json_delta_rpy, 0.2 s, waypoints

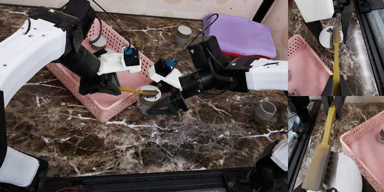R 193 8 132, -3 82 -57, 100 2 -3, 55. L 189 104 184, 0 -69 -72, -99 9 -9, 10. Camera -251 195 703, 61 -23 -76, -13 -97 19

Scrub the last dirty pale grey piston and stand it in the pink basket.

{"right": {"position": {"x": -2.5, "y": 4.0, "z": 4.3}, "rotation": {"roll": 0.8, "pitch": -1.2, "yaw": -0.1}, "grip": 0.16}, "left": {"position": {"x": -13.6, "y": -0.2, "z": -10.2}, "rotation": {"roll": 2.3, "pitch": 0.3, "yaw": -3.4}, "grip": 0.00}}
